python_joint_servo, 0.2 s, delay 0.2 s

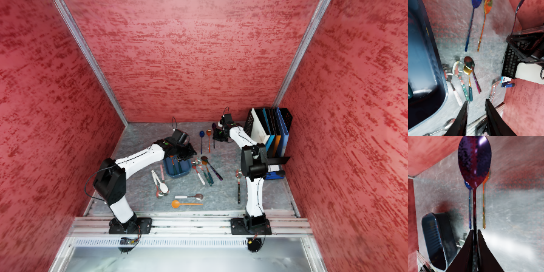R joints 11 123 102 -39 -23 22, 503 -134 115, 37 45 -81, 2 -88 -48, 6. L joints -36 101 78 -30 14 -61, 346 -2 152, 32 -54 -78, 22 -76 61, 26. Camera -131 -58 901, 64 -1 -77, 0 -100 1
right.servo_j([0.195, 2.148, 1.777, -0.686, -0.394, 0.388])
right.gripper.move(0.006)
left.servo_j([-0.623, 1.763, 1.355, -0.528, 0.251, -1.057])
left.gripper.move(0.026)

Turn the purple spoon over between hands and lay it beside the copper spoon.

right.servo_j([0.275, 2.401, 2.008, -0.835, 0.061, 0.278])
right.gripper.move(0.000)
left.servo_j([-0.683, 1.800, 1.425, -0.749, 0.057, -1.100])
